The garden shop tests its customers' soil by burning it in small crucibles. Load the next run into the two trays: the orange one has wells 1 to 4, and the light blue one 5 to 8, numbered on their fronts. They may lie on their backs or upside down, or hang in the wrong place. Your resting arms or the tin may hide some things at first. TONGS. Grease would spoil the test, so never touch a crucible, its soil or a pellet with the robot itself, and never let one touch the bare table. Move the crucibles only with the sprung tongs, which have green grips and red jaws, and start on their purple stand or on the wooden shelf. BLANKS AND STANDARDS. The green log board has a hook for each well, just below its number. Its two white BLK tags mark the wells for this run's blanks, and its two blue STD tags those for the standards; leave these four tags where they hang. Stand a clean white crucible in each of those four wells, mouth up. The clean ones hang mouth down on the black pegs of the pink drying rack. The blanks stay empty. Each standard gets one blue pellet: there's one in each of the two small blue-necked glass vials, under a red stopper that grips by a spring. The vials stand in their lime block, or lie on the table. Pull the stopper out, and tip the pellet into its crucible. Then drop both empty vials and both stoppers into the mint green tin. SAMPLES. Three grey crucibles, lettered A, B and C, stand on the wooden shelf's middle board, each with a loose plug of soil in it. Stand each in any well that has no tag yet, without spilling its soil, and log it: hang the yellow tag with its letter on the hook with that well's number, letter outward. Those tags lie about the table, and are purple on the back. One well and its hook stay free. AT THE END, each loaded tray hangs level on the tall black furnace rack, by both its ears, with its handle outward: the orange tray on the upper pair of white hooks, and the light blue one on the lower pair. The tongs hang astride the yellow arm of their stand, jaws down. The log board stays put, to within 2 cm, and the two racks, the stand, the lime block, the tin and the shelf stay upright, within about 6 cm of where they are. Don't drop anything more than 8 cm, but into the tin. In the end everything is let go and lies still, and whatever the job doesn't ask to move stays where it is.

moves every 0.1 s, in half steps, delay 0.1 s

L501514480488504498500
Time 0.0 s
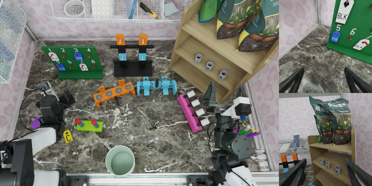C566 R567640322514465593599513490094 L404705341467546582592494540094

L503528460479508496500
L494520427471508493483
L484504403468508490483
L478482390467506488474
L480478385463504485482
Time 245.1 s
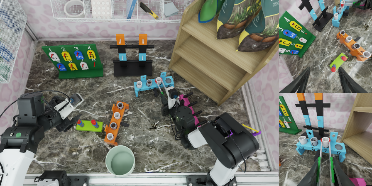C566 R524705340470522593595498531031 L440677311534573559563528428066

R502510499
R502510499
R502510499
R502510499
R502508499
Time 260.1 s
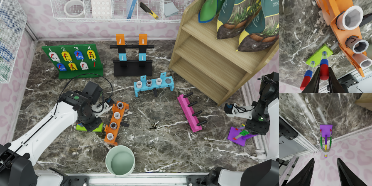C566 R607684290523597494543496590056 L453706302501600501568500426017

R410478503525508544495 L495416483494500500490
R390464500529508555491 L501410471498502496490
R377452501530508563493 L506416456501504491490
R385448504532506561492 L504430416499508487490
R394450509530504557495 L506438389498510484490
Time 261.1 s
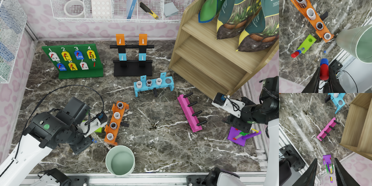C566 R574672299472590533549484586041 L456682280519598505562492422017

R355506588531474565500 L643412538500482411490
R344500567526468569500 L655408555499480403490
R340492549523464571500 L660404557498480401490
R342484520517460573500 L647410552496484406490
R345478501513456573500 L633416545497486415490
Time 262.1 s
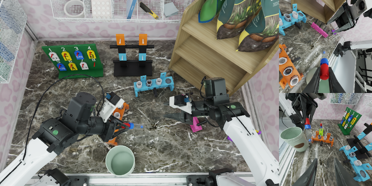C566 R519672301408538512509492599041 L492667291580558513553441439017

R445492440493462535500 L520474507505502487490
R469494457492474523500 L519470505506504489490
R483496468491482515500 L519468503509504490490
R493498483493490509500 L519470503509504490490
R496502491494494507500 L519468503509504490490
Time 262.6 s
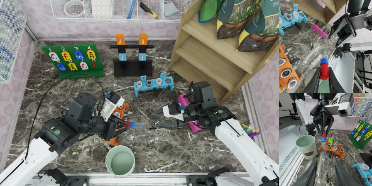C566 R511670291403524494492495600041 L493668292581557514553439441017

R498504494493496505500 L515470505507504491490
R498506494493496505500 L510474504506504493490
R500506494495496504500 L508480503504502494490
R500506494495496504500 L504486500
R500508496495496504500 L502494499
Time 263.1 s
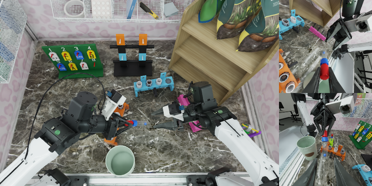C566 R511669290403523492491496600041 L495665292583553514550439439017

R499508498
R500506500
hold
hold
hold
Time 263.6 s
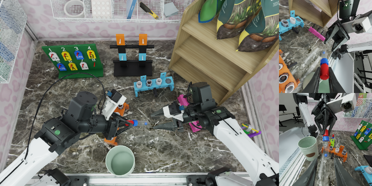C566 R511670290403521490489498599041 L495664292584553514549438438017

hold
R484496509504502498500
R466492518
R454500515
R450510514502506495500
R461512505500504496500
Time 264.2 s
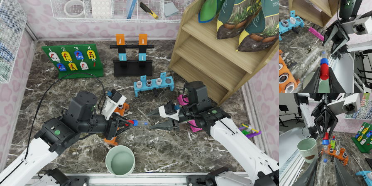C566 R506670290403520488487497599041 L495664292584553514549438438017

R470512495498500496500
R483508501
R491506504
R497504508501506497500
R497504508501506497500
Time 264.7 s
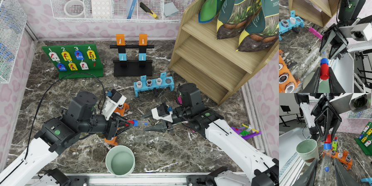C566 R502671288403520485484499599041 L495664292584553514549438438017

R497504508501506497500
R498502510503506497500
R499502507
R498502505
R499500503
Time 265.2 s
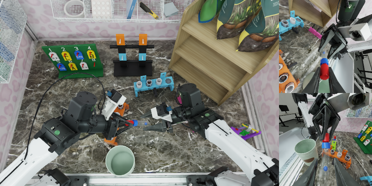C566 R502671289403521487486499599041 L495664292584553514549438438017

hold
hold
hold
hold
R499496498
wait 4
R500498500500500500460
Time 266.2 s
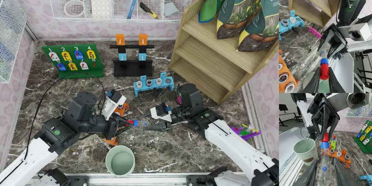C566 R501672289403522488487499599041 L495664292584553514549438438017

R500498500500500500460
R500498500500500500482
R500498500500500500484
R500498500500500500484
R500498500500500500484
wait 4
R503500501 L496500500
R504502500 L493498499
R507504501 L488494498
R510506502 L485492495
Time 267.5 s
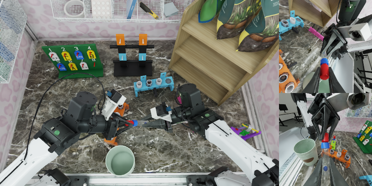C566 R501671289403522488487498599017 L495664292584553514549438438017

R512508502 L482490492
R512510504 L481488495
R515510505 L481488495
R515510505 L483494496
R514510503 L483498496
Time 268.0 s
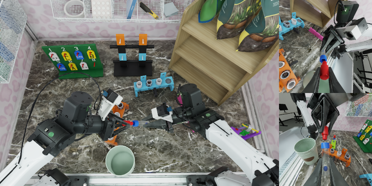C566 R503672289403522488487499599017 L493661291584552515549438438017

R513510501 L483500496
R513508501 L484498498
R513508499 L486498497
R510508498 L490500498
R508506499 L494502496
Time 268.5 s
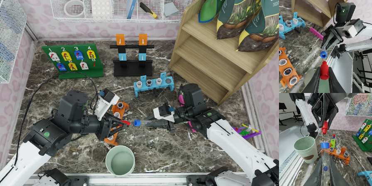C566 R504673289403523489488498599017 L490660291584553514549438439017

R506504498497496503490 L495502498
R506506500 L496502500
R504504500 L496502500
R504504500 L496502502
R503506501
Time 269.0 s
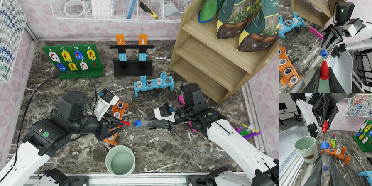C566 R505673289403522488487498599017 L490660290584553514549438439017

R502506499
hold
hold
hold
hold
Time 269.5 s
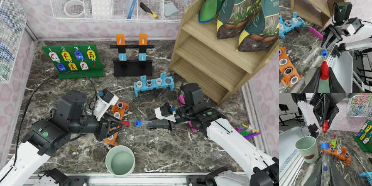C566 R505673289403521487486498599017 L489660290584553513549438438017

hold
R493504509503500497490 L499510483495504504490
R486504519506500493490 L498520464490508506490
R473518539507500486490 L493532431481516512490
R462526559511498478490 L488540403475522517490
R446550574513494473490 L479546377470530521490
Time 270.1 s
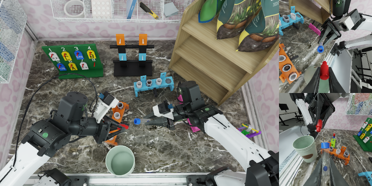C566 R503675293404524486486499599017 L489662286583556509549437439017

R439570577513490469490 L473552366466532523490
R439582568511488469490 L470548380470528521490
R444582558509486470490 L471544397475524519490
R453572543510486476490 L480542430486518512490
R460562534510488483490 L490544454492512506490
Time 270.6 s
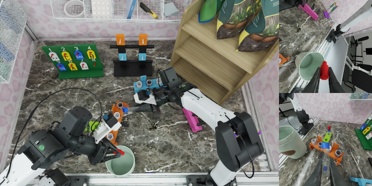C566 R493687307409537481479499598017 L486666267577562488544434440017

R472558520509492490490 L496548476495508504490
R479558513508494494490 L499546487
R488548503503496497490 L502528495
R494538496501498497490 L500516496500502500490
R495524493 L500510496
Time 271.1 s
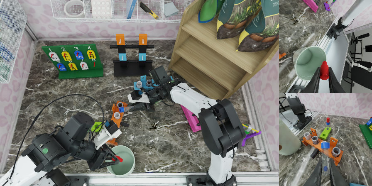C566 R489700312413543477474499596017 L484673263575564483544433440017

R497516493 L500510494
R496510495 L500510494498500501526
R496510495 L500510494498500501526
R496510495 L500512494498500501521
R496510495 L500512496
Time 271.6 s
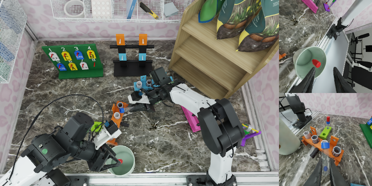C566 R489701312413543477474498596017 L484673262575564483543433439042

R496510495 L500508496
R496510495
R498508496
R500506500
hold
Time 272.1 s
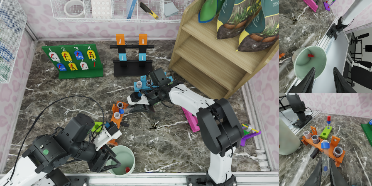C566 R488702311413543476473498596018 L485674262575564483543433440042

hold
L493486494497504503500
L486470486493506505500
L473460498495512504500
L462456512497516499500
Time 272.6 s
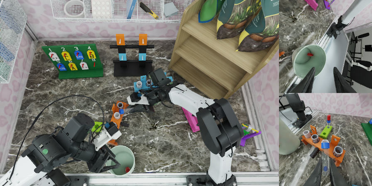C566 R488702311413544476473498596018 L484673261574565481544433441042

L446462542497512499500
L434464555497510497500
L441466557497508497500
L452470546497506497500
L472480522498506496500
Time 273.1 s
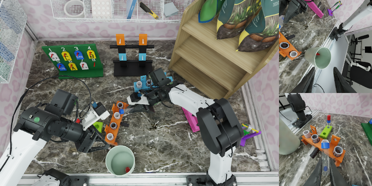C566 R488702311413544476473498596018 L474666276574565483546433442042

L488488512502504495500
L496492502502504495500
L500490500
L499490498
L499492498
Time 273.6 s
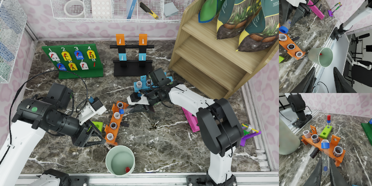C566 R488702311413544476473498596018 L472665279574565483544434439042

L499490498
L499490498
L499492498
L499494498
L499496498
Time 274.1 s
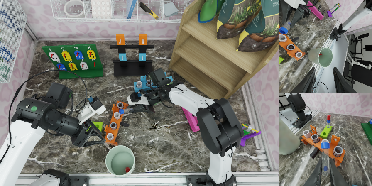C566 R488702311413544476473498596018 L472664279575564483543433439042

hold
hold
hold
hold
hold
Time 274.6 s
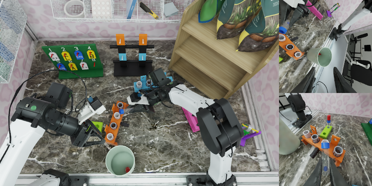C566 R488702311413544476473498596018 L472664279575564482543433440042

R502500499501500491490
R506502498501500482490
R503500497505500474490
R501500491509498470490
R497506488510498476490
R495510489508498484490
